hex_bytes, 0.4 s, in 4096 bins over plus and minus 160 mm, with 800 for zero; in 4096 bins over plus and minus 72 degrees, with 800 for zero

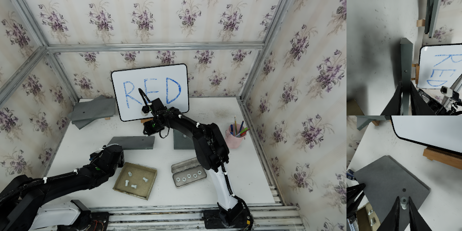R -140 759 539, -59 79 17, 69 38 62, 15. L -264 778 445, -2 54 84, -1 -84 54, 12. Camera 863, 0 76 65, 100 0 0

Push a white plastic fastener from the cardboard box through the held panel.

8117FA813800800800FFF7FC8117F87FC7FF7FCFFF
